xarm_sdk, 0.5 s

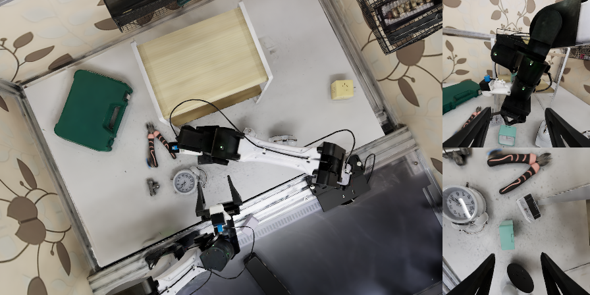R 281 57 126, 18 18 -97, 92 -38 10, 64. L 164 75 247, 97 -22 6, -23 -97 7, 78. Camera 203 41 1104, 5 -3 -100, -43 -90 0
right.set_servo_cartesian([280.6, 56.7, 126.2, 174.3, -13.6, 68.8])
right.set_gripper_position(578)
left.set_servo_cartesian([163.7, 75.5, 246.9, 48.4, -84.5, 118.6])
left.set_gripper_position(699)

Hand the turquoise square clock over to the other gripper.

right.set_servo_cartesian([268.9, 59.4, 107.7, 177.3, -8.1, 71.4])
right.set_gripper_position(568)
left.set_servo_cartesian([161.4, 77.1, 239.7, 30.4, -86.4, 135.7])
